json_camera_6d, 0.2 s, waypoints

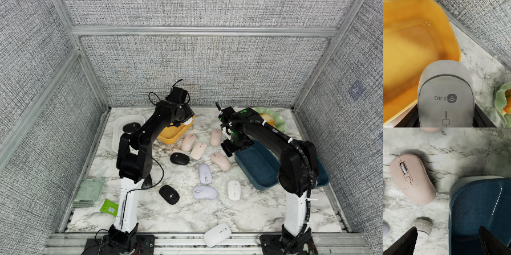R 202 108 900, 12 56 82, 89 -42 16, 77. L -31 -51 997, 25 9 97, 79 -59 -15, 58. Camera 881, 1 -63 -77
{"right": {"position": [0.202, 0.108, 0.900], "rotation": [-0.434, -0.712, 0.551, 0.893, -0.421, 0.160], "gripper": 0.077}, "left": {"position": [-0.031, -0.051, 0.997], "rotation": [-0.554, -0.805, 0.213, 0.795, -0.587, -0.152], "gripper": 0.058}}

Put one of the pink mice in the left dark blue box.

{"right": {"position": [0.172, 0.118, 0.913], "rotation": [-0.581, -0.620, 0.527, 0.808, -0.516, 0.284], "gripper": 0.078}, "left": {"position": [-0.039, -0.071, 1.033], "rotation": [-0.707, -0.679, 0.198, 0.669, -0.732, -0.124], "gripper": 0.038}}
